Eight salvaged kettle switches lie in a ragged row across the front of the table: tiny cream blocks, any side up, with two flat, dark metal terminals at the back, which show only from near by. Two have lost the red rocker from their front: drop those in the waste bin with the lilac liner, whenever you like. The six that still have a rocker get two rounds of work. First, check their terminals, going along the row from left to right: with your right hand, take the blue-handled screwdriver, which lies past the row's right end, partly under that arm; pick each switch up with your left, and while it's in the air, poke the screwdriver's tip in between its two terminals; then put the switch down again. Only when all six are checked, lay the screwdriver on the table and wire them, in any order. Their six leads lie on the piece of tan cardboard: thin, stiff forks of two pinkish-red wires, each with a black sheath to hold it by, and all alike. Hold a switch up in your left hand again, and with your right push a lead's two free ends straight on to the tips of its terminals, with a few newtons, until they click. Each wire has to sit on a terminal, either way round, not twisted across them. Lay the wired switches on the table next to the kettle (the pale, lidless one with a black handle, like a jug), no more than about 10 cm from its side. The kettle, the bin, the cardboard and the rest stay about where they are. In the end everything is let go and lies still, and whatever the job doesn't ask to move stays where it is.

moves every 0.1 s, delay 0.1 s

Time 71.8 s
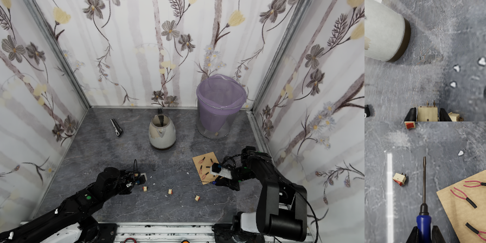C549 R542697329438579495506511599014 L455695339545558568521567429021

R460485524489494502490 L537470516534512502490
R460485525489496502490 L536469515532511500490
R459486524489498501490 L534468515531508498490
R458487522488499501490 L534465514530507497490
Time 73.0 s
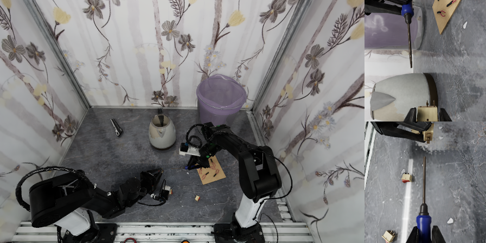C549 R514691342442577473495530595014 L481692341558529576497594467021

R494496506501501503490 L506483508505498494490
R494497506501501503490 L507483508505499494490
R494497506 L506484506504499495490
R496498504 L505488504503499496490
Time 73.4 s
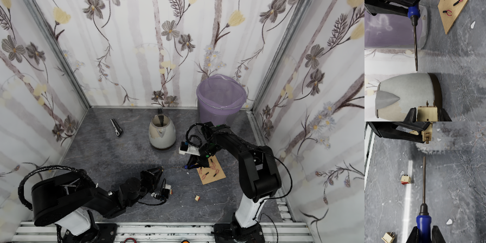C549 R513690343440576474496529595014 L482689342559525577500595470021

R497499502 L502494502
L500498501
hold
hold
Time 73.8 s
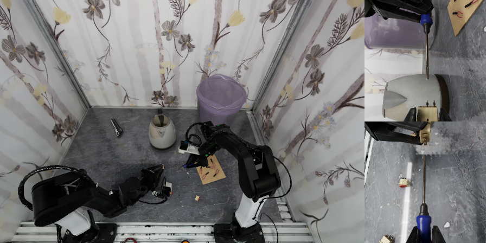C549 R512690344439575475496529596014 L482688343558522578502596471021

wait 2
R497501501500499500490
R494502501500498499490
R492503502500497499490
R492503502499497499490
R495503502
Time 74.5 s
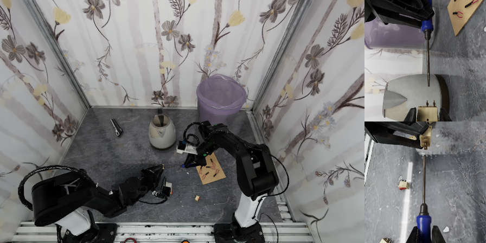C549 R509691345440575473493529595014 L482688343558522578502596471021

R495502501500498500490
R495501499500498500490
R495500500
R497500500
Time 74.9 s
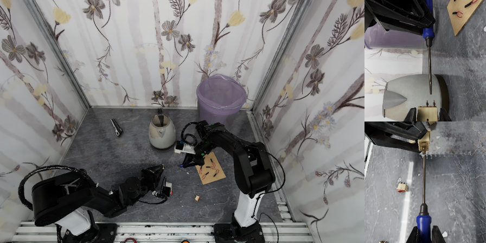C549 R507691345441575472491529595014 L482688343558522578502596471021

hold
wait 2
R498500500500499500490
R497500500
R495500501500498500490
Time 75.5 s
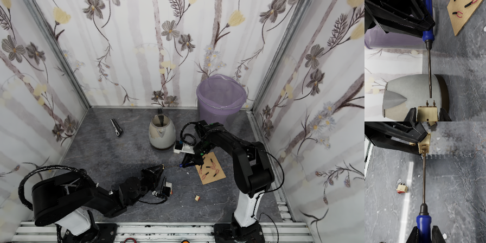C549 R507691345441575471491529595014 L482688343558522578502596471021

R495500500
R496500500
R498500499500498500490
hold
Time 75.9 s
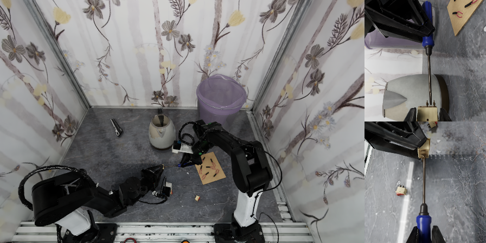C549 R505691345441575471489529595014 L482688343558522578502596471021

hold
R500500498
R500500498
R500500498
R501500498
R501500498
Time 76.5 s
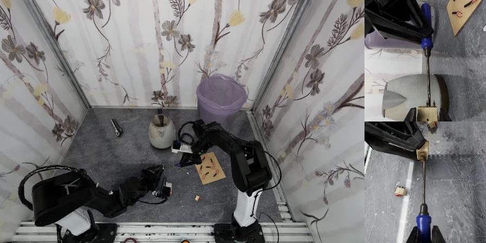C549 R505691346441575470489529595014 L482688343558522578502596471021

hold
hold
hold
hold
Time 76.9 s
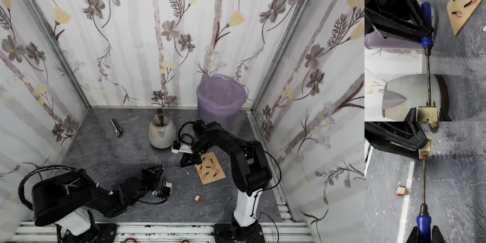C549 R505691345441575470488529595014 L482688343558523578502596471021

R505500501
R511500503500501500490
R514497506502501500490 L490500500499500501490
R516494510504501501490 L479501501498500502490
R505490513518494507490 L473501499495501505490
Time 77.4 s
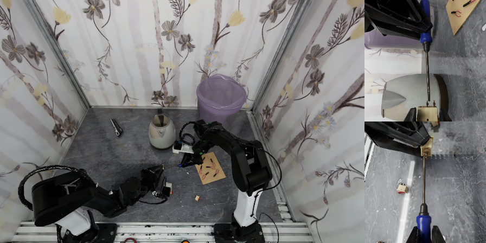C549 R507691346441575470488528595014 L481688344558523578502596470021

R493487514532488512490 L470504497492501507490
R484484515545484517490 L473510493488502510490
R480480516551482519490 L473521491485503513490
R476479520554481520490 L472528490481502515490
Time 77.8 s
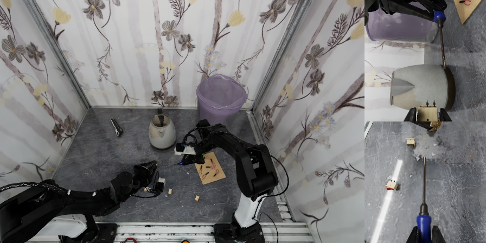C549 R506689347435575484474498597014 L473683345556527578500594467021

R474479525555482520490 L471528490479501514490
R475480526554484519490 L471524491478500513490
R475478526553485519490 L470519492477500511490
R477475525549487517490 L467520491474498509490
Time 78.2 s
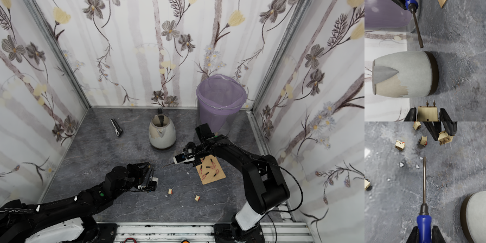C549 R500688351424566503462453579014 L464686345550546573492587451021

R480473523544489515490 L464521488471497508490
R486474519533493512490 L459521486466494505490
R491476515523497509490 L455520484463492503490
R495479511516499506490 L451520482458487497490
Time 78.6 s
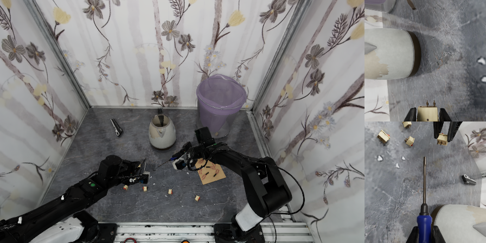C549 R495686355418556512461429559014 L450689347540566563494571430021

R497483507512500505490 L449521478454484492490
R498485505509501504490 L450523475453481484490
R498486505508501504490 L453521473455478478490
R498487505507501503490 L460520472459476471490
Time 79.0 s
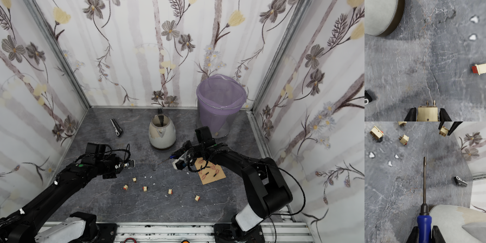C549 R495684355416553515462425554014 L429694348533584543523537410021

R499491505505501502490 L465517474463474466490
R500497503 L478521478474483472490
L490524481485492480490
L504525485493500487490
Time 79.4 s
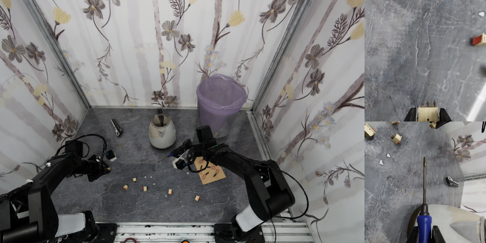C549 R494682356415550517464422550014 L414702345543585529553502415021

L510526487497504491490
L511527487498503493490
L510525488499503494490
L509520490500502495490
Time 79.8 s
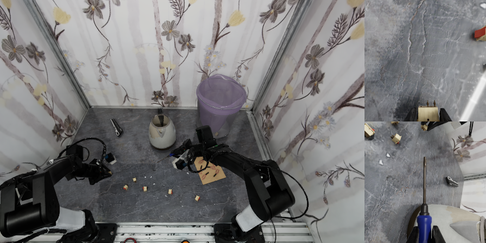C549 R494682357415550517464422551014 L415710344547584527551499414021

L508518491499502495490
L508512490499502495490
L509508489498502495490
L509505487498502495490
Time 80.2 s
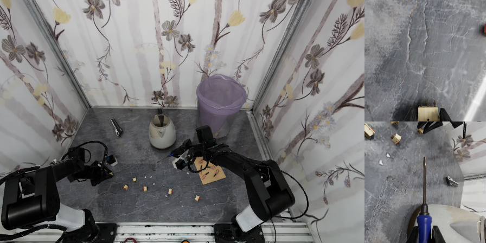C549 R494682357415550517464422551014 L415713345546584528551501414021

L509505485497502495490
L510505484496502494490
L510505484496502494490
L509504486496502495490
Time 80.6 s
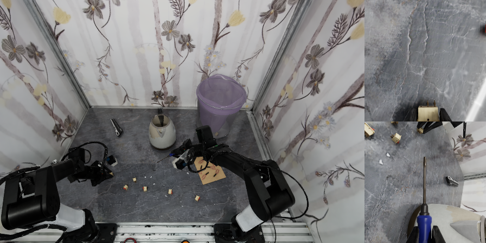C549 R494682357415550517464422551014 L416713344548583528551500414021

L506502490497501496490
L504501493498501497490
L502501495
L501501497
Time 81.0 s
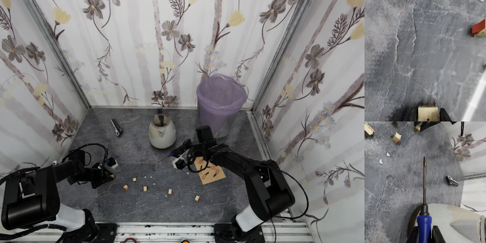C549 R494682357415550518464422551014 L417714342551582526550497413021

hold
hold
L500500500500499501519
L500500500500499501519
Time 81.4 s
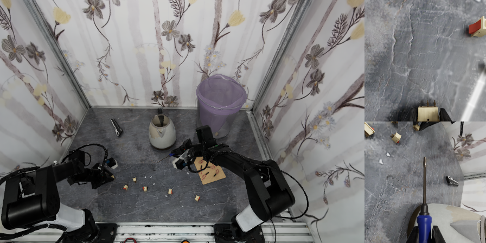C549 R494682357415551518464422551014 L417714341552582525549496413030

L499500501500499501517
L499499502
L499499503
L499499503
